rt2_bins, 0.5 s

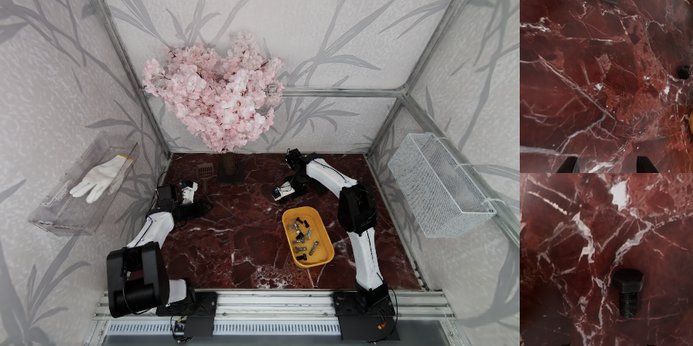R 412 -82 74, 2 19 -98, 89 45 11, 43. L 325 267 124, 54 -54 -65, -10 -80 59, 33. Camera -115 61 880, 63 -1 -77, 0 -100 1

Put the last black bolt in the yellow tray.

0 135 131 121 128 128 138 133 128 128 128 128 128 128 160
